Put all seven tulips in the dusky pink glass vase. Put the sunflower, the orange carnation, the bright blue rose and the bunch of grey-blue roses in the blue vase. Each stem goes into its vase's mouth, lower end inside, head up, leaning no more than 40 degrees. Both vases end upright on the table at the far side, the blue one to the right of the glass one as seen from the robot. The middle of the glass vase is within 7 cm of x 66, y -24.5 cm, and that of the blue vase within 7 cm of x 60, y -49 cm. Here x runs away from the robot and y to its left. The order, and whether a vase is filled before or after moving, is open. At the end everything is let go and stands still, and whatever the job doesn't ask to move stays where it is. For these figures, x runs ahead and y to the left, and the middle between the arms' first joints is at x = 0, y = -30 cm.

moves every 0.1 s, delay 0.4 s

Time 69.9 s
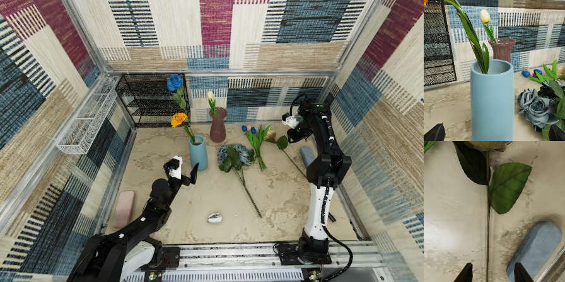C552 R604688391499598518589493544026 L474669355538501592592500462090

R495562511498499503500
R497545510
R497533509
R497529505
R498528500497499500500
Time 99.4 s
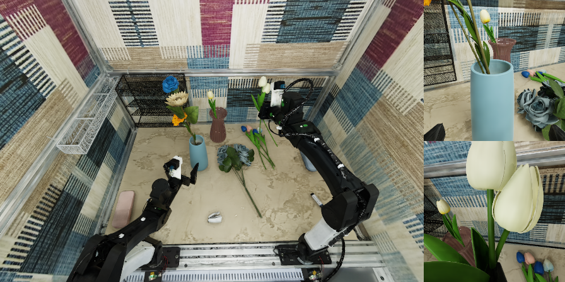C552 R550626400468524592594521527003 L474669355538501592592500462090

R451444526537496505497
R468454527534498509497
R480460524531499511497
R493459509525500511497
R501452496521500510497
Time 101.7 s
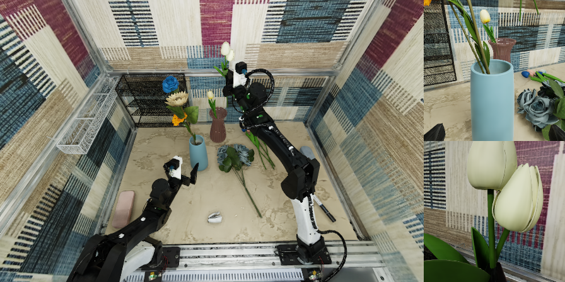C552 R514598416456465583589494545003 L474669355538501592592500462090

R581541481470509500497
R574552482467508499497
R568566483463507498497
R565577484460506498497
R564584483459506498497
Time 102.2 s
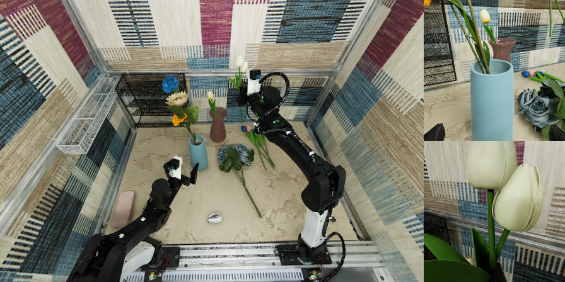C552 R536610409463491592593501537003 L474669355538501592592500462090

R561588482459506498497
R558589480459507498497
R553591480460506499497
R550594480461507499497
R546600483461506499497
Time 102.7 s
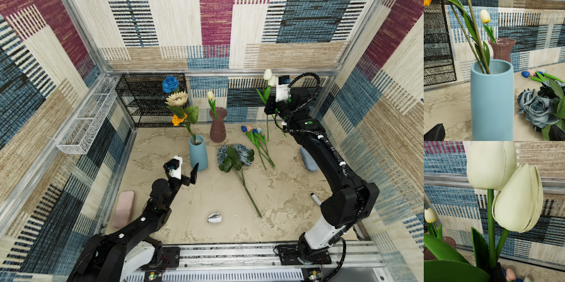C552 R562626404474524593596509525003 L474669355538501592592500462090

R542608487460506499497
R540612487460506498497
R539608486461506498497
R537597485466506498497
R536588486469506498497
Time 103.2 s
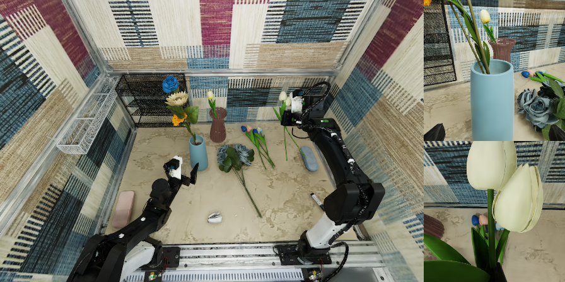C552 R586655399486563577599514506003 L474669355538501592592500462090

R528579486475505498497
R521572487479504499497
R512564487484502499497
R507561487487501500497
R506559487490501500497
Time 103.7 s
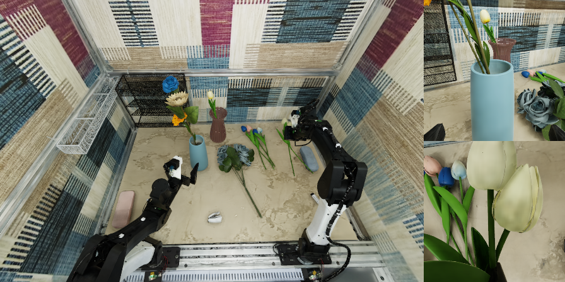C552 R598687398492586551599513494003 L474669355538501592592500462090

R505556489491501500497
R505547490492501500497
R505539491493501500497
R505534490494501500497
R504532488494501500497
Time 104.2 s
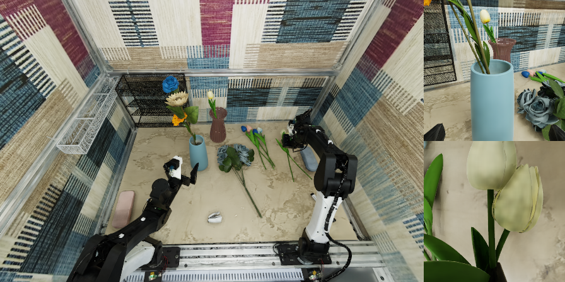C552 R601704397494591541599511491003 L474669355538501592592500462090

R504530487493501501497
R504528486492501501497
R504525486492501501497
R504524485492501501497
R504524485491501501497
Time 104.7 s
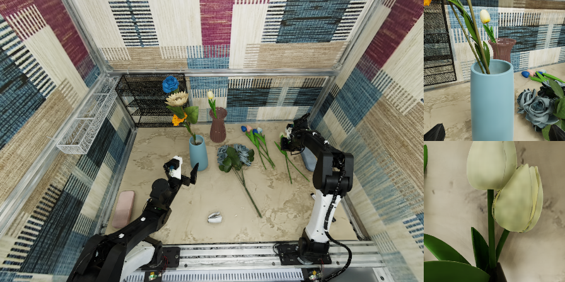C552 R601711398494591542599511491003 L474669355538501592592500462090

R504524484491501501497
R503522485492501501497
R501516486493501501497
R500507491496500500498
R499501497
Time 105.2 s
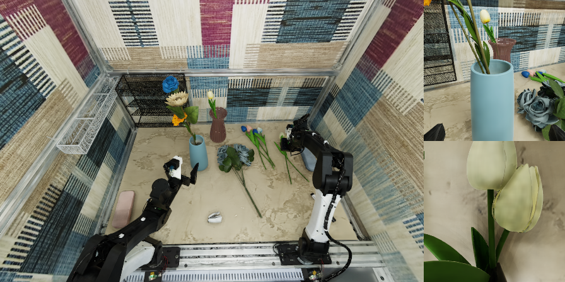C552 R602713398494591541599511491003 L474669355538501592592500462090

hold
hold
hold
hold
hold
